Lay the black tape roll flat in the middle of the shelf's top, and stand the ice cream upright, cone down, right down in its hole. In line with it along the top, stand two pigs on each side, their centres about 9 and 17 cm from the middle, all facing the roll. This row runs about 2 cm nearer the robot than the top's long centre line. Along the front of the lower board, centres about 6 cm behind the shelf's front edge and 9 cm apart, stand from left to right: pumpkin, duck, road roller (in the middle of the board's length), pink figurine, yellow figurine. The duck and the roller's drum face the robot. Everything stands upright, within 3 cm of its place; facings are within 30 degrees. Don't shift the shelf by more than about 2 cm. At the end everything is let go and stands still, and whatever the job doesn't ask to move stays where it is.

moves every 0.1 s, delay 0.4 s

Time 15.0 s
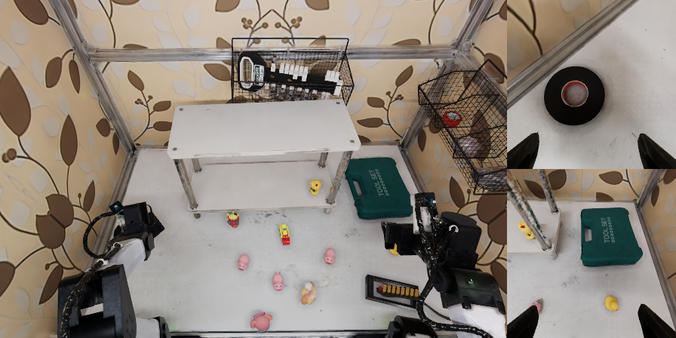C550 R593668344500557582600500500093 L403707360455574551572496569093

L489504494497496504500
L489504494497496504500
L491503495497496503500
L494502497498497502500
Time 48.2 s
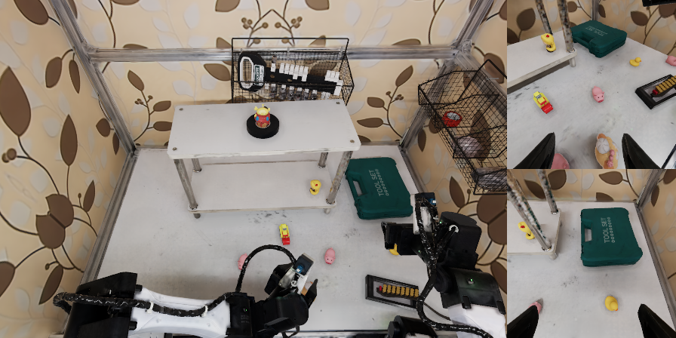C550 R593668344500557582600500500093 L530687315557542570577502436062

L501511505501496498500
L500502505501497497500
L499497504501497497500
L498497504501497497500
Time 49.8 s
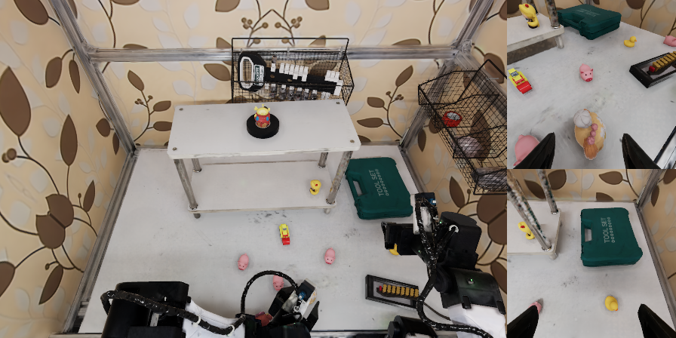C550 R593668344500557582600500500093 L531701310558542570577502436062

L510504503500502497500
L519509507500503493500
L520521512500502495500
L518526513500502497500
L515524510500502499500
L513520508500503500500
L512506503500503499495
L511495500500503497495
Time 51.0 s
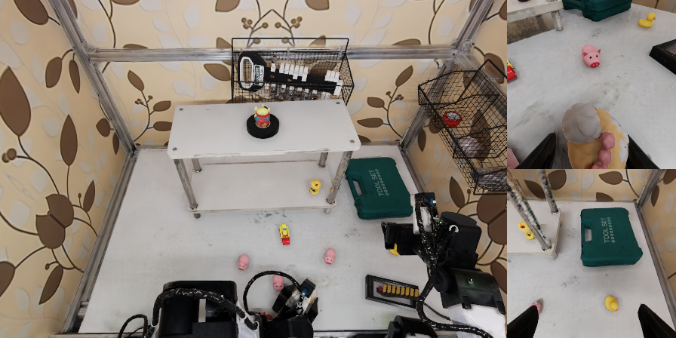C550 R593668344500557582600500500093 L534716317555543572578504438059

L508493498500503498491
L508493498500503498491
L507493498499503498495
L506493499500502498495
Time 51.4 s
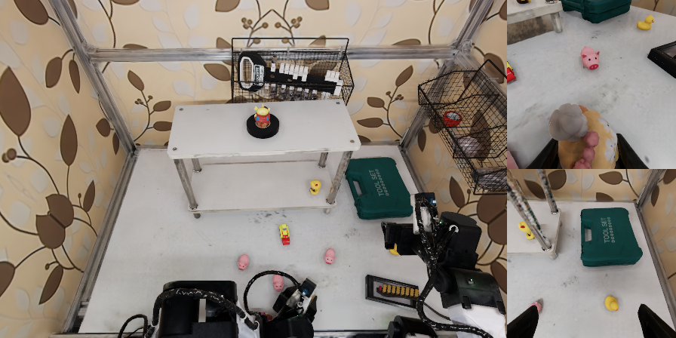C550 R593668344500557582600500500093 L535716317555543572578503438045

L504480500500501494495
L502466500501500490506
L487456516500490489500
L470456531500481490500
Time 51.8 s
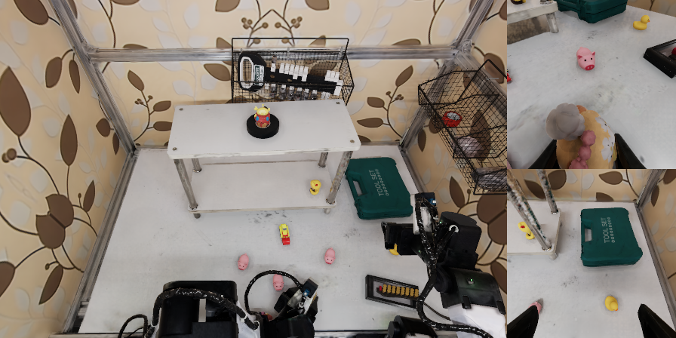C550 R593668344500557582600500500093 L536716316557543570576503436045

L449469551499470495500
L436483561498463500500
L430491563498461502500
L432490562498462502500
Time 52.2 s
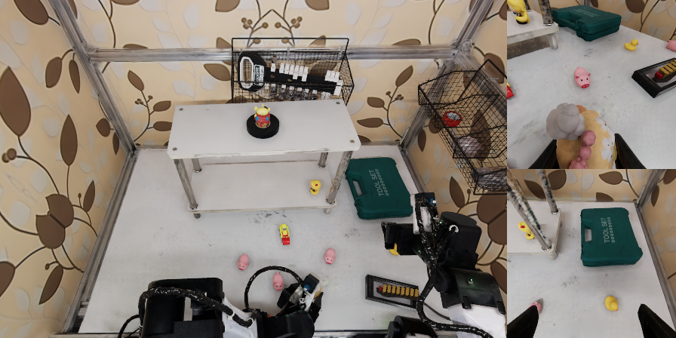C550 R593668344500557582600500500093 L537701319559535572579493439045

L435484559500463499500
L436481558501463498500
L434485556501463498500
L432488554501464498500
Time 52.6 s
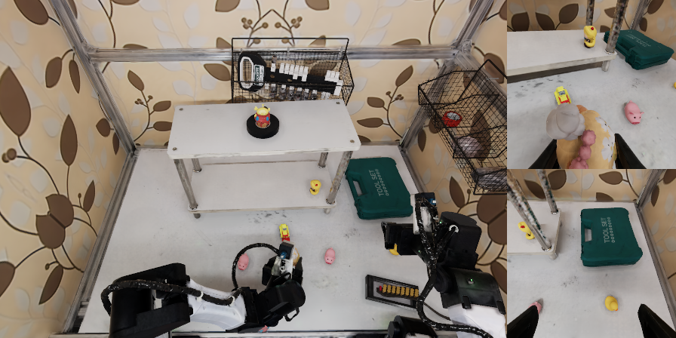C550 R593668344500557582600500500093 L518694340531535588595490471045

L430494551499464500500
L429501549498465501500
L431508547495467503500
L431515544493468504500
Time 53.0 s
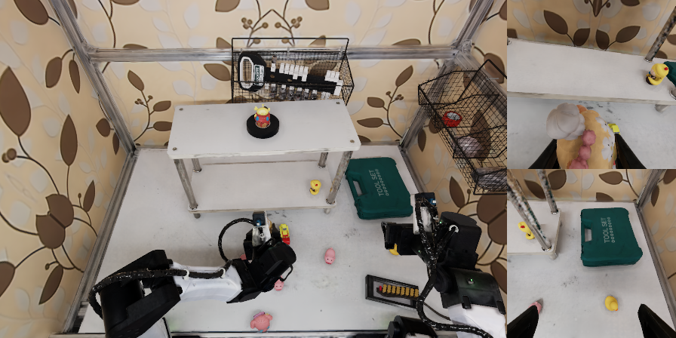C550 R593668344500557582600500500093 L502688358502534594599485503045

L437516539491471504500
L442516535491474503500
L453516528492479503500
L461518523492482504500
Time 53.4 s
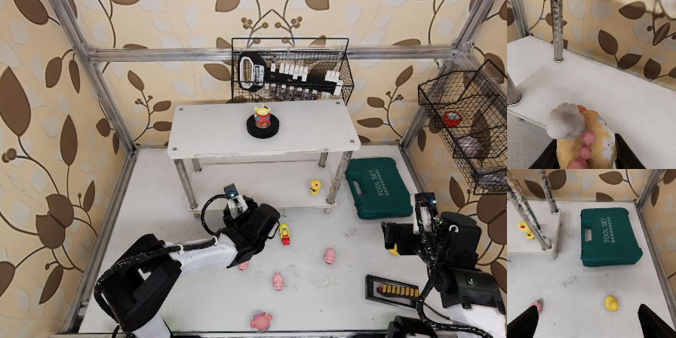C550 R593668344500557582600500500093 L478685379467536587589481542045

L475524513492488505500
L484527505492492506500
L490527497493496506500
L493523495493497506500
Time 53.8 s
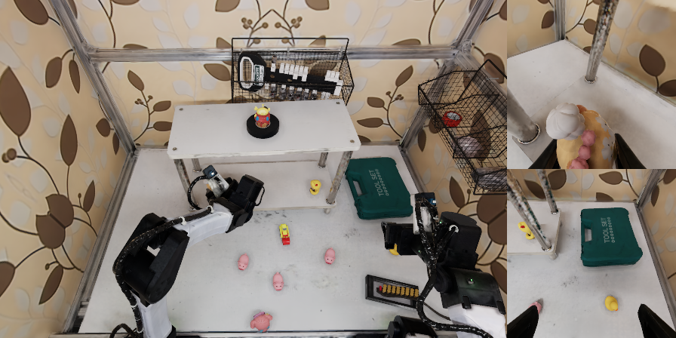C550 R593668344500557582600500500093 L462687392447540575576482563045

L494518495495497505500
L494516495495497505500
L494516496496497505500
L494514496496497505500
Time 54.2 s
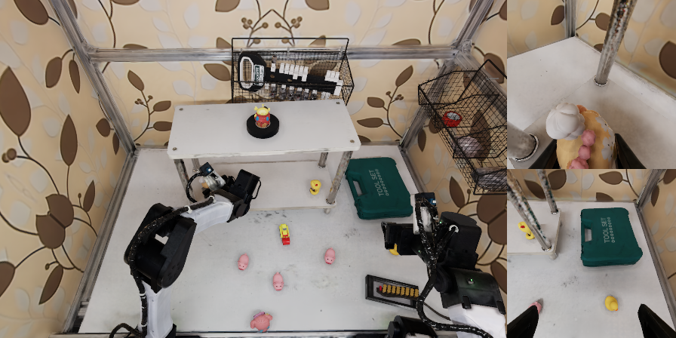C550 R593668344500557582600500500093 L460692395443543570573487567045

L494512496496497504500
L494510496497497504500
L495508496497497504500
L494509496497498504500
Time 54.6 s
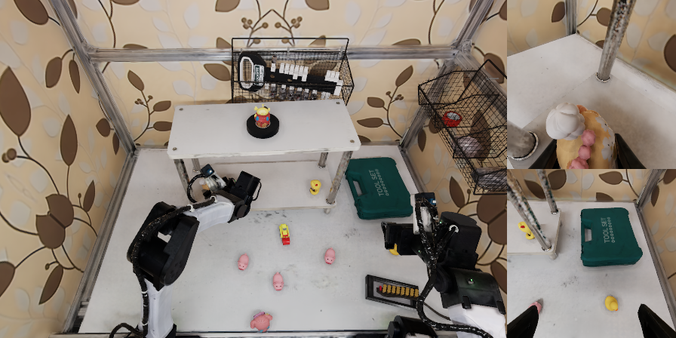C550 R593668344500557582600500500093 L459694394443544569573489567045

L494509496497498504500
L494508496498498504500
L495505496498498503500
L496502497499498502500
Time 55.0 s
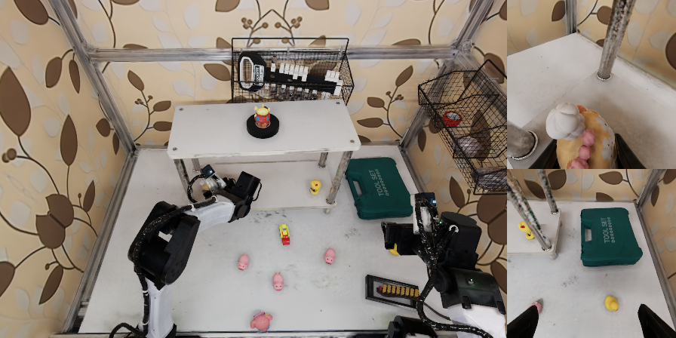C550 R593668344500557582600500500093 L459695395442544569573489567045

L497500497
L498499499
hold
hold
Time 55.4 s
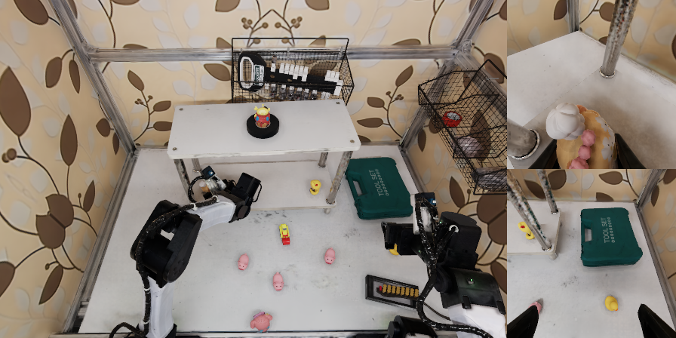C550 R593668344500557582600500500093 L459697394441544567572493568045

hold
L501503500500500501500
L501507500499500501500
L501507500
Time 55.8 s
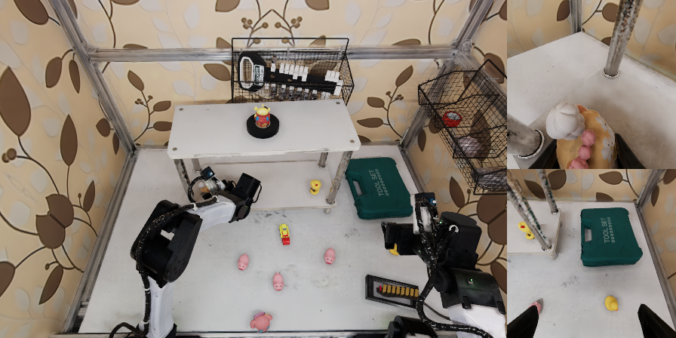C550 R593668344500557582600500500093 L458697393440544567572494569045

L501505501
L501501501500501500514
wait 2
L501501500500501499491
L501501500500501500495
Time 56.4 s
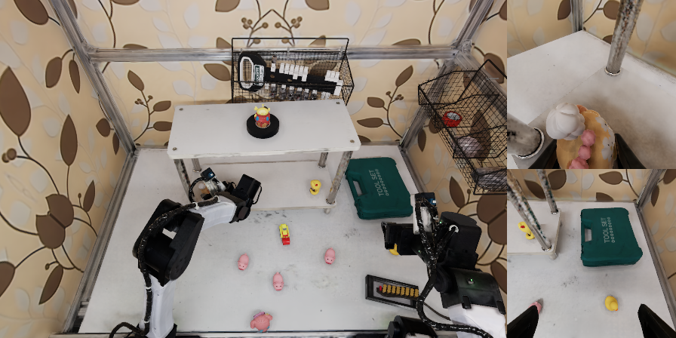C550 R593668344500557582600500500093 L458699393439544566572495570049

L501501500499501500494
L501502499
L500502499
L500502499
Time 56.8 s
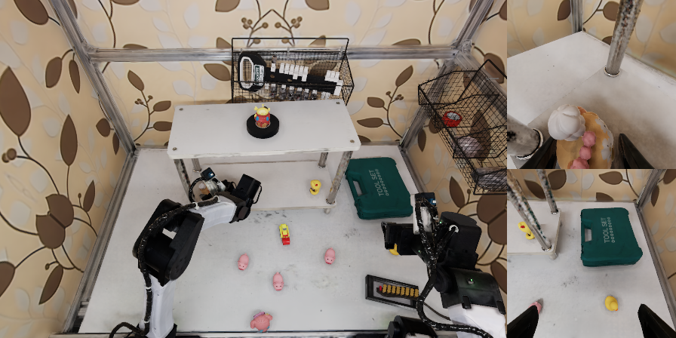C550 R593668344500557582600500500093 L458698394439543566571494570051

L500502499
L500502499
L500502499
hold
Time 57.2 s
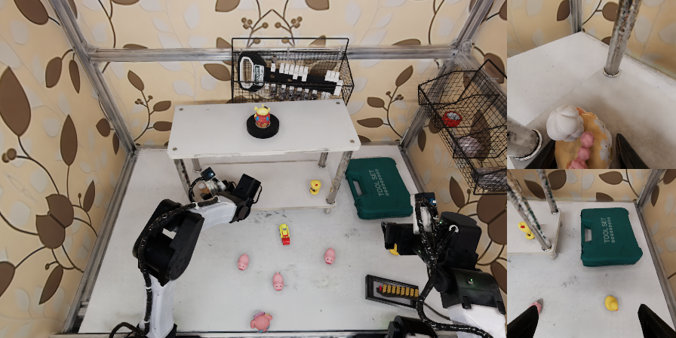C550 R593668344500557582600500500093 L458698394439543566572495569049

L501501499500500499516
L501500500500500499516
L501501500500500499509
hold
hold
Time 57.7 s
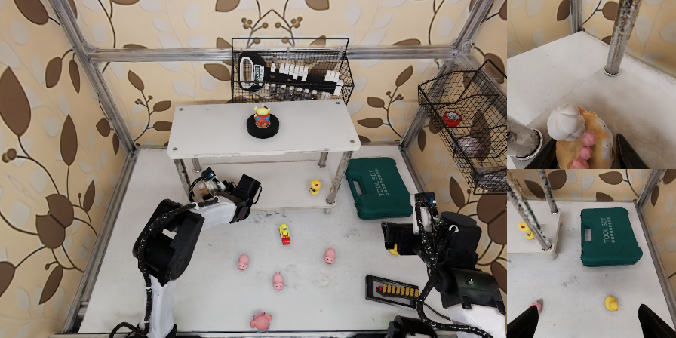C550 R593668344500557582600500500093 L458698394439543566572495569053

hold
L500483500504500497500
L500466500508500495500
L500456500510500494500
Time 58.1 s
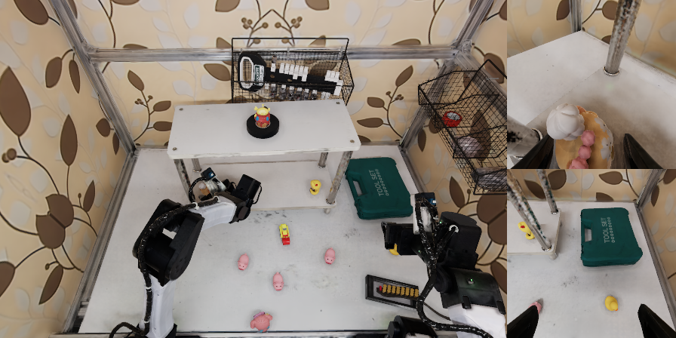C550 R593668344500557582600500500093 L458699394439544566572495569065

L500451500512500493500
L513466490509504495500
L526484479506508498500
L543502464502514501500
L557509454502519502500
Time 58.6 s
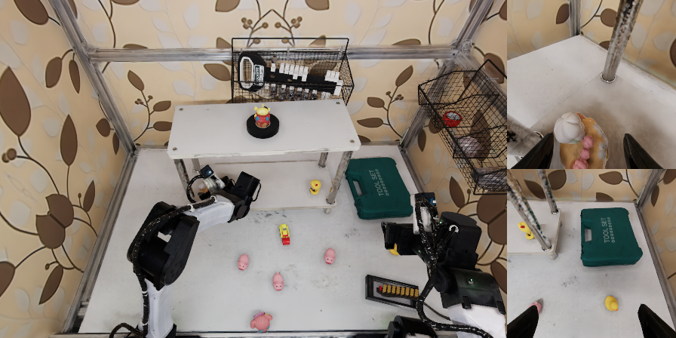C550 R593668344500557582600500500093 L458690394441542569572487568065

L562511450502521502500
L561511451502521502500
L562511453501522503500
L563512454501523503500
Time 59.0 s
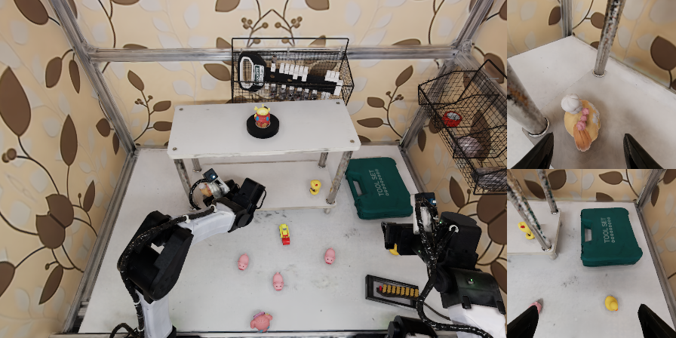C550 R593668344500557582600500500093 L469692383451543576581489558065

L568513454499528504500
L572516453497531505500
L576517453493539508500
L579518453490545510500
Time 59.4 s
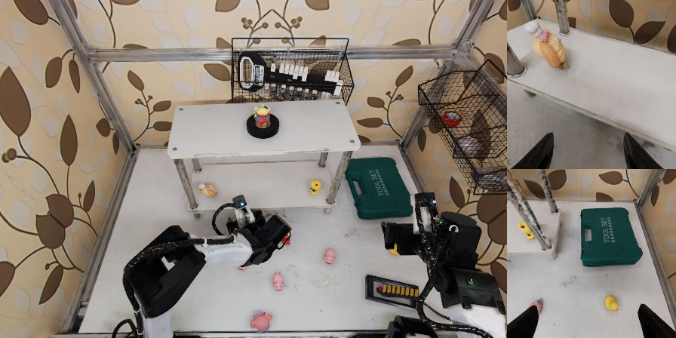C550 R593668344500557582600500500093 L488699368469544584593495537065

L572510460488549511500
L568503465487551510500
L559493474488552508500
L556480479489553505500
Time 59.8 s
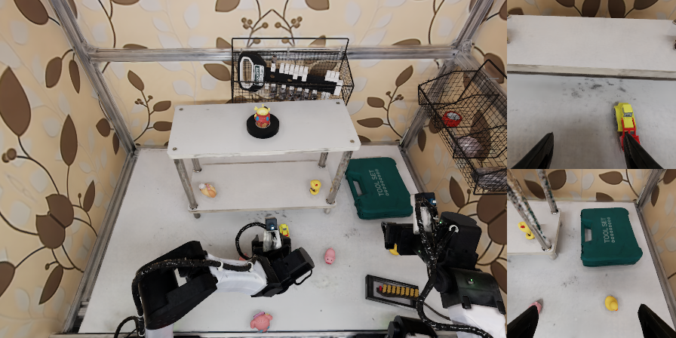C550 R593668344500557582600500500093 L510704352498548588600501502065

L553467488492553499500
L553459493495553495500
L547464492498554493500
L543469488500554493500
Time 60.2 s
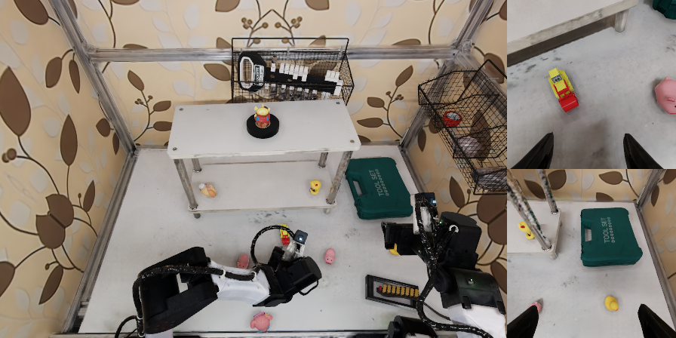C550 R593668344500557582600500500093 L527709342529564572589510455065

L537476486501555491500
L533481486502555490500
L527491486501554490500
L520497485500552490500
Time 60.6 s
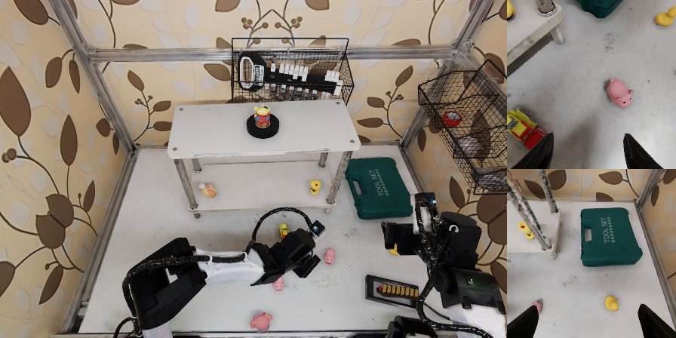C550 R593668344500557582600500500093 L538703343559569542556503417065

L517498486499548489500
L515496489499544487500
L515495493499536487500
L515496496500530488500
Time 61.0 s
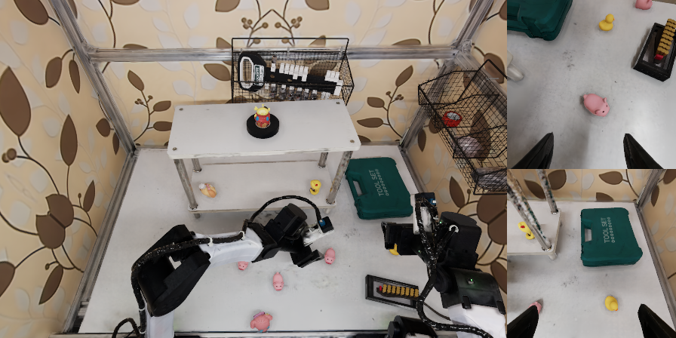C550 R593668344500557582600500500093 L544701344574566514519499402065

L515501497500521490500
L515505498500514492500
L511503496499509494500
L508498497500507495500
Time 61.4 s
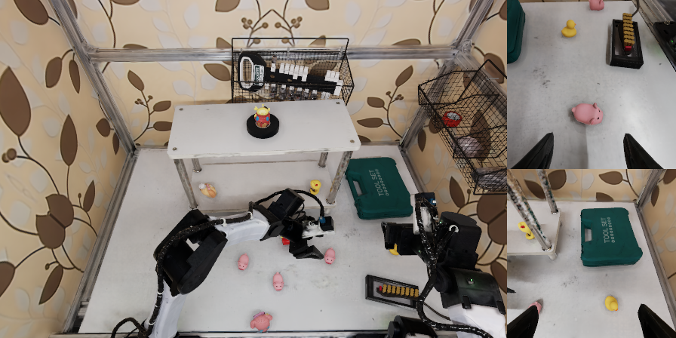C550 R593668344500557582600500500093 L548703345578560485483497401065

L508492498500505495500
L508489499501505494500
L507491498500504495500
L507492498500504495500
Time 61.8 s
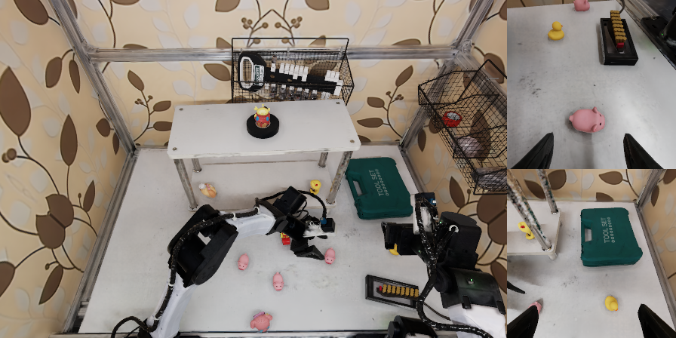C550 R593668344500557582600500500093 L550708345578558475472496404065

L506494499500503496500
L504496499500502497500
L502499499
hold
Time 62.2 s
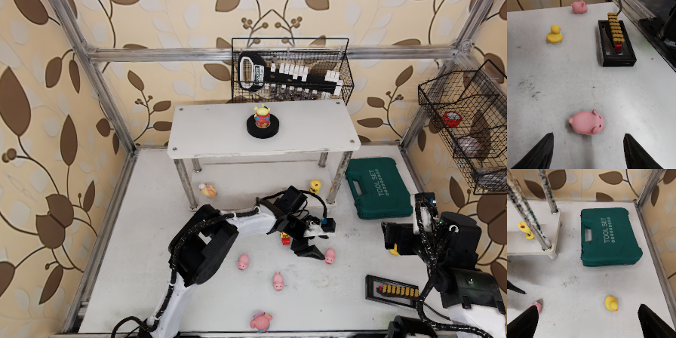C550 R593668344500557582600500500093 L551706345578557474470498405065

hold
hold
hold
hold
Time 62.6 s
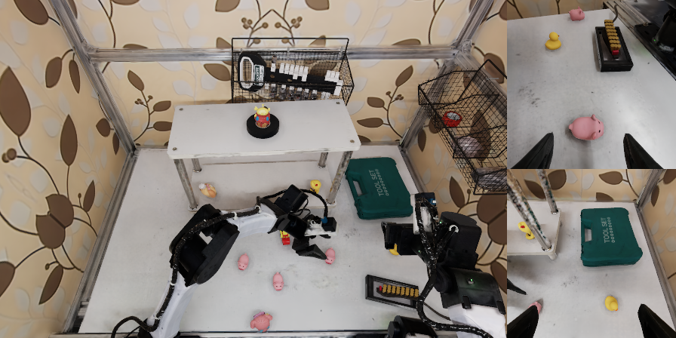C550 R593668344500557582600500500093 L552705344579554472468498405065

hold
hold
L507510501501500499500
L515519502502501498500
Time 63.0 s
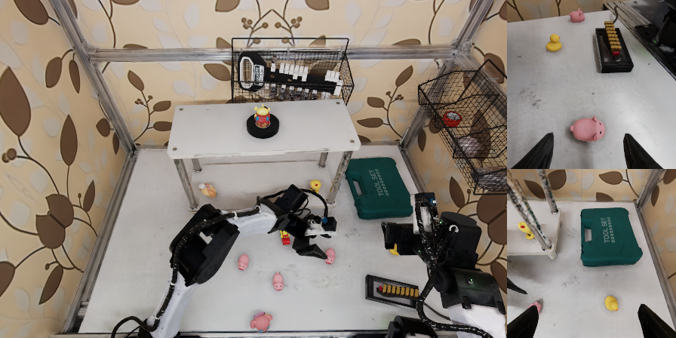C550 R593668344500557582600500500093 L552705345580554472468499405065

L518529501
L518531498
L515526495500500500500
L512521495500500501500
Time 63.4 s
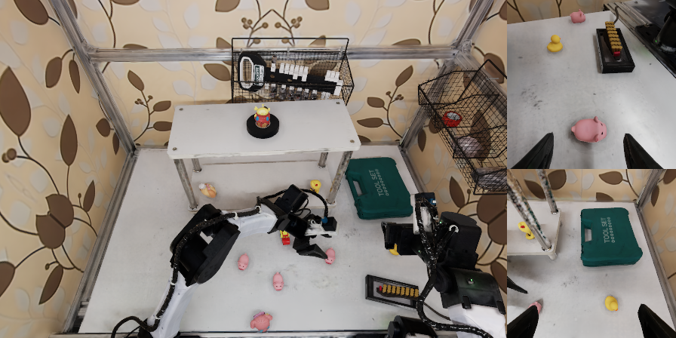C550 R593668344500557582600500500093 L553707346580553473468500405065

L508511499500499501495
L505502503501498501495
L502500503500498501494
L501500502500498502494
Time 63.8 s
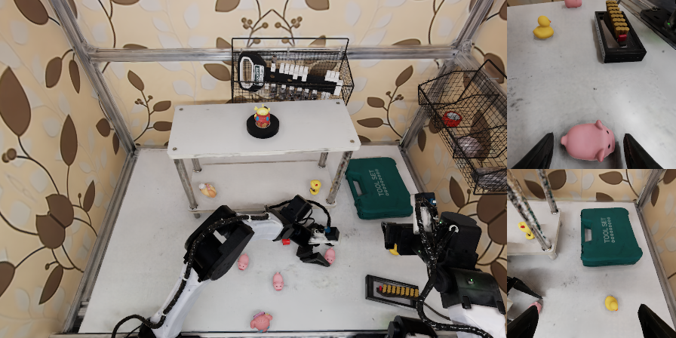C550 R593668344500557582600500500093 L557719343579553470465498406065

L501500502500498502494
L501500503500498502494
L501500502500498502494
L501500502500498502494
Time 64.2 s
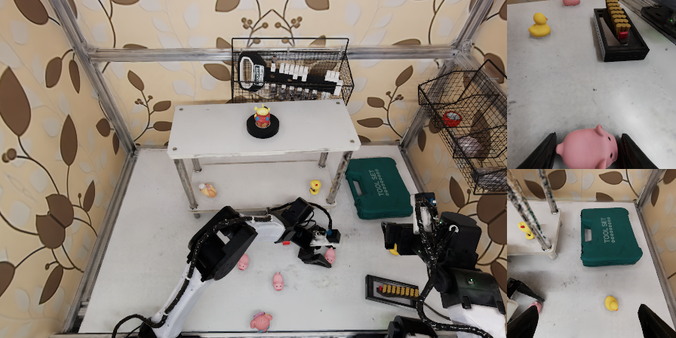C550 R593668344500557582600500500093 L557719343579553470465499406057

L501501502500498502494
L500501501500498501494
L500501501500499501494
L500501500500500501494
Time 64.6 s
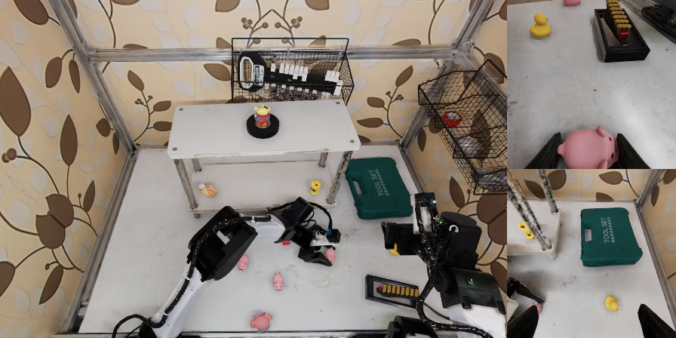C550 R593668344500557582600500500093 L558719343579553470465499406049

L500500500500500500494
L500500499500500500494
L500500499500500500495
L500500499500500500495
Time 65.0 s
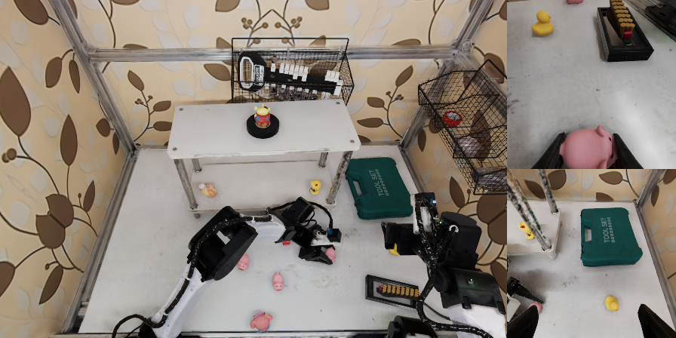C550 R593668344500557582600500500093 L558719344579554471467499406041

L500487499502500498507
L500473499504500496500
L493453503504495497500
L486433507505489498500
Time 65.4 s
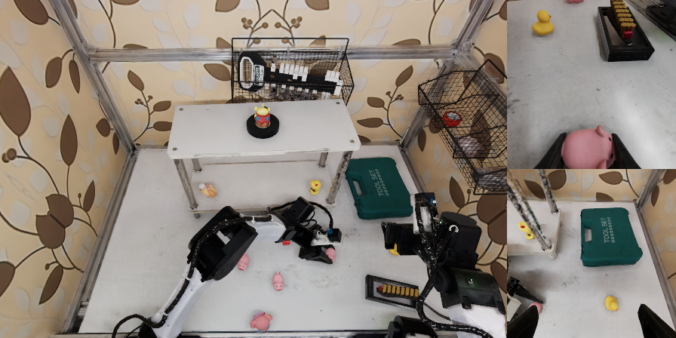C550 R593668344500557582600500500093 L558719344579554471467498406039

L476418512503481502500
L468415515501475505500
L460420516499471507500
L454429517497469508500
